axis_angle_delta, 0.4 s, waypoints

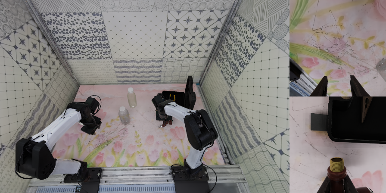R 337 -191 65, 28 -16 -95, -6 -99 15, 19. L 220 249 132, 1 -1 -100, 90 -43 1, 36. Camera -129 -58 879, 63 0 -77, -1 -100 -1

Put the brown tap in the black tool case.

right position: 11.6 -10.4 0.8; rotation: 0.01 -0.08 -1.00 9.1; gripper: 1.4
left position: 0.0 0.0 0.0; rotation: -0.19 0.98 0.00 0.1; gripper: 3.7
